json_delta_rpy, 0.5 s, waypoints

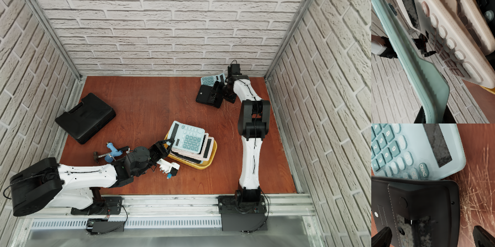R 564 -263 48, 40 21 -89, -29 -89 -34, 92. L 226 -3 163, 71 -66 -26, 11 47 -88, 15. Camera -122 -48 911, 50 -2 -86, -1 -100 2

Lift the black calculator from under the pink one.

{"right": {"position": {"x": 19.1, "y": 11.0, "z": -19.6}, "rotation": {"roll": 0.0, "pitch": -1.9, "yaw": 0.8}}, "left": {"position": {"x": 2.6, "y": 3.0, "z": -26.4}, "rotation": {"roll": -0.3, "pitch": 0.1, "yaw": 3.0}, "grip": 0.00}}
